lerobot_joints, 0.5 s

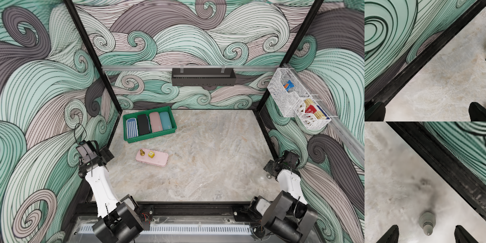R joints -37 62 30 -27 4 7, 200 -467 74, 37 -35 -86, -70 -71 -1, 60. L joints 40 56 47 -39 -4 -4, 211 496 186, 46 48 -75, 71 -70 -1, 93. Camera -128 50 895, 65 1 -76, 1 -100 -1
{"right_j1.pos": -37.4, "right_j2.pos": 62.2, "right_j3.pos": 30.0, "right_j4.pos": -27.4, "right_j5.pos": 3.7, "right_j6.pos": 7.2, "right_grip.pos": 64, "left_j1.pos": 40.1, "left_j2.pos": 56.4, "left_j3.pos": 46.6, "left_j4.pos": -38.9, "left_j5.pos": -3.7, "left_j6.pos": -3.9, "left_grip.pos": 99}

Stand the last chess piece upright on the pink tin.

{"right_j1.pos": -38.2, "right_j2.pos": 66.1, "right_j3.pos": 23.9, "right_j4.pos": -17.7, "right_j5.pos": 3.1, "right_j6.pos": 6.4, "right_grip.pos": 64, "left_j1.pos": 40.1, "left_j2.pos": 56.4, "left_j3.pos": 46.6, "left_j4.pos": -38.9, "left_j5.pos": -3.7, "left_j6.pos": -3.9, "left_grip.pos": 100}
